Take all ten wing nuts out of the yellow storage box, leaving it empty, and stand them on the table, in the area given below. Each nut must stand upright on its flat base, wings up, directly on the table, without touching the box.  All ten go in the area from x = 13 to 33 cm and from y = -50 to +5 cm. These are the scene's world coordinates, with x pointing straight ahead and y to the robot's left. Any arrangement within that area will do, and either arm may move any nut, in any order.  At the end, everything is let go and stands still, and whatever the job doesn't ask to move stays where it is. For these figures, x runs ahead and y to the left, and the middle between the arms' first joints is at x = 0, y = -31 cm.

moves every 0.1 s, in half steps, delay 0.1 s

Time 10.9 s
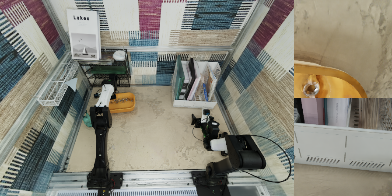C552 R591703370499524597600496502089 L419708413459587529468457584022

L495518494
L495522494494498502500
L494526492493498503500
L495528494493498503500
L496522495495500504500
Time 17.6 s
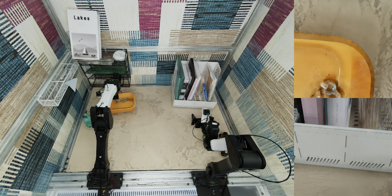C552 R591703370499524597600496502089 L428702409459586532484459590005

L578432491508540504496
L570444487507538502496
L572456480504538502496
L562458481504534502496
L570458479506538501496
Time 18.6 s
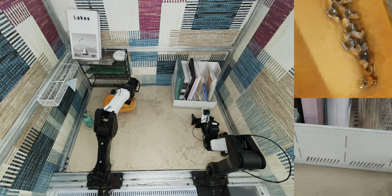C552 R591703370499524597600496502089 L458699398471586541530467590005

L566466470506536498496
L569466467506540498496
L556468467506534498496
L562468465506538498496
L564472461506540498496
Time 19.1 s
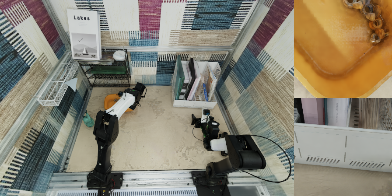C552 R591703370499524597600496502089 L470701389477588543551473582005

L552472466506534498496
L557472462506538498496
L558474458506540498496
L548474461506534498496
L552476456506538498496
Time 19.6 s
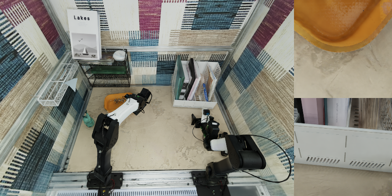C552 R591703370499524597600496502089 L480703379484588544569478569005

L555478453506540498496
L543478460505534496496
L549482455505536496496
L548488451505540496496
L537488457505534496496
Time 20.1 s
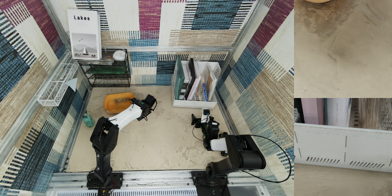C552 R591703370499524597600496502089 L488705369490589544583484553005

L541492452503536497496
L541496452503538497496
L533494458503534497496
L533506455499532498496
L530512458499530498496
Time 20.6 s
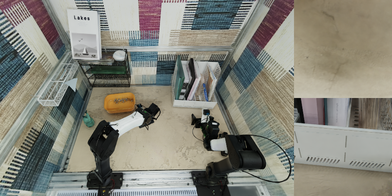C552 R591703370499524597600496502089 L493711357494591541594491534005

L529518456496528498496
L523522461496522498496
L518516475497514497496
L513518484497510497496
L510518487496508498496
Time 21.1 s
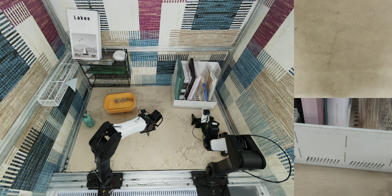C552 R591703370499524597600496502089 L496717349495593537598497522004

L508518488495506497496
L507522489495506497496
L505522491496504498496
L504522492494504499496
L504522492494504499496
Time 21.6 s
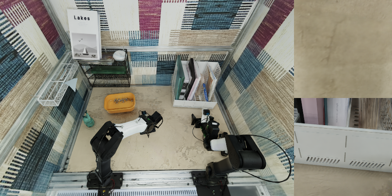C552 R591703370499524597600496502089 L496720347494593535598499520004

L502520493494504499496
L503518495
L505512493
L505508493
L505504496
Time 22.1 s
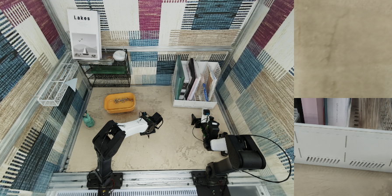C552 R591703370499524597600496502089 L496723347492594533598501520004

L505504496
L505504496
L505504496
L505502496
L503500497
hold
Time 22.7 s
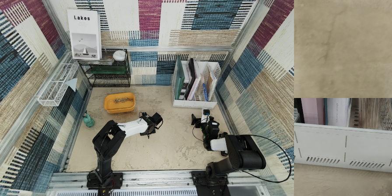C552 R591703370499524597600496502089 L496724347494594533598500519004

hold
hold
hold
L499498496497500500520
L499498496497500500520
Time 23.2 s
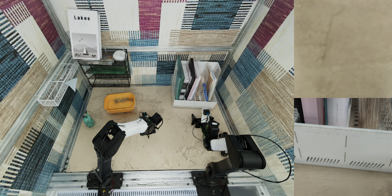C552 R591703370499524597600496502089 L497724347495594533598499518006

L499480498498500501515
L498462504
L502430509503502503500
L508396517506506501500
L505372532507520502500
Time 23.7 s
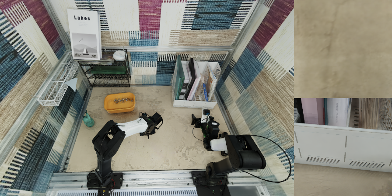C552 R591703370499524597600496502089 L496722345493595530598501517023

L493368539503534507500
L478394552502544512500
L461422563499548514500
L465450546497540513500
L468462552500542510500
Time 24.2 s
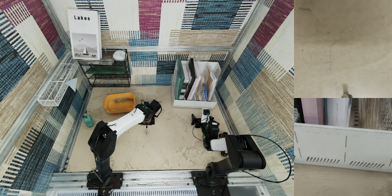C552 R591703370499524597600496502089 L495703355498595532600503498023

L471472562503546510500
L478476562503540507500
L471480575506540508500
L471486578506544508500
L473490571506540508500
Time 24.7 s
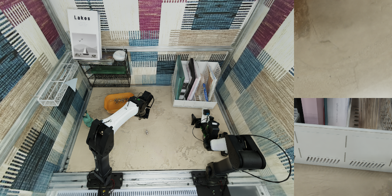C552 R591703370499524597600496502089 L487698364501595532597507475023

L468488578509540508500
L466484582513544507500
L470484581515540506500
L461482583516540507500
L458482585518542509500
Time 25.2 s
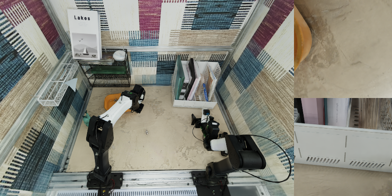C552 R591703370499524597600496502089 L477698376504594533588512454023

L462482580516540507500
L455482581518540509500
L452480580519540511500
L455480575520538509500
L448480576522538511500
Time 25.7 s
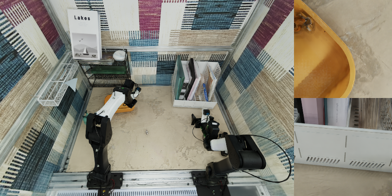C552 R591703370499524597600496502089 L466697388507593537575520437023

L444480574523540512500
L448480573522538511500
L443480572521538514500
L440478572523538515500
L442480565523536515500
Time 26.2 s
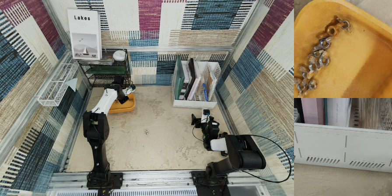C552 R591703370499524597600496502089 L453695397508590543559530425023

L435482563523536515500
L432486563522536518500
L435488563521536516500
L437508559518538519500
L440524553514538520500
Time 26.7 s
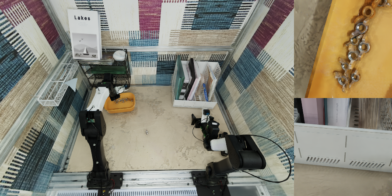C552 R591703370499524597600496502089 L438695405508587548540541418023

L451530547509536518500
L472536538506530513500
L490534532505524509500
L500530526503520507500
L503528523504516505500
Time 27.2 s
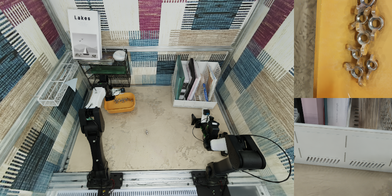C552 R591703370499524597600496502089 L430703409509588546521543412023

L503522523503510503500
L504520520503506500500
L504520520
L501518520503502497500
L502522519500502497500
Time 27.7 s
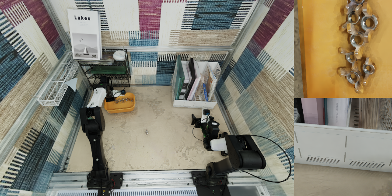C552 R591703370499524597600496502089 L430707409509589544515543411023

L503528516
L503526516
L503514516
L503506516
L503506516
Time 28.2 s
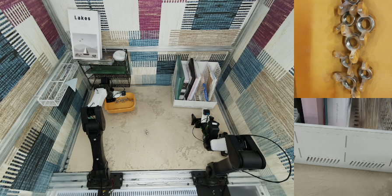C552 R591703370499524597600496502089 L430710409509590543515541410023

L503508513
L503508513
L503508513
L502508512
L502508509
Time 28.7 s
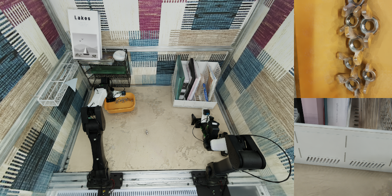C552 R591703370499524597600496502089 L430710410510589544515542410023

L501502507
L499492506
L499488506
L499488506
L498490504
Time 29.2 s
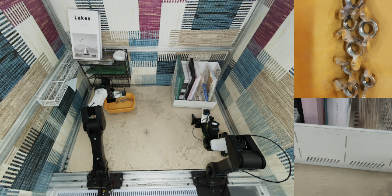C552 R591703370499524597600496502089 L431712411511590543515542410023

L498494501
hold
hold
L499504498504500502500
L496508498510500502500
L496512495513502503500
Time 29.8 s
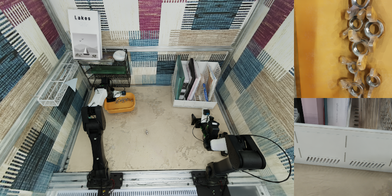C552 R591703370499524597600496502089 L431712412511589545515543411023

L497504493510502502500
L495480504513502503500
L495462509515500503500
L495470504510500502500
L496480498
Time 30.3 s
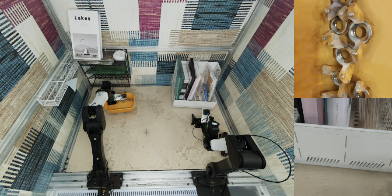C552 R591703370499524597600496502089 L431719411511588545514544411023

L496482495
L496488495501500502500
L497496493
L497498493
L497498493
L497498490
